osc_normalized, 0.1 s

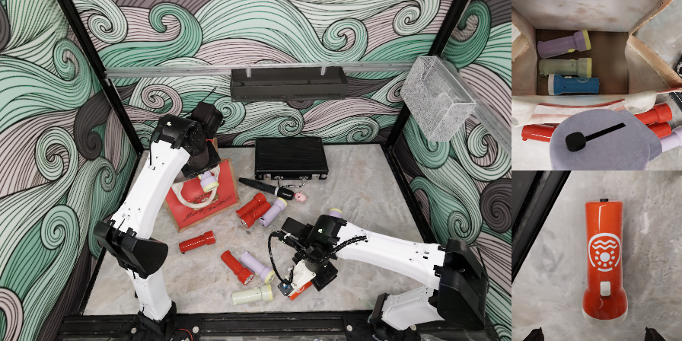R 118 -116 98, 0 -1 -100, 82 57 -1, 62. L 355 195 303, 43 13 -89, 48 -87 10, 35. Camera -161 25 879, 66 2 -75, -1 -100 -3

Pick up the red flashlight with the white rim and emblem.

[0.015, 0.009, -0.056, 0.004, 0.000, 0.000, -0.32, 0.056, 0.030, -0.005, 0.019, 0.000, -0.022, 0.61]
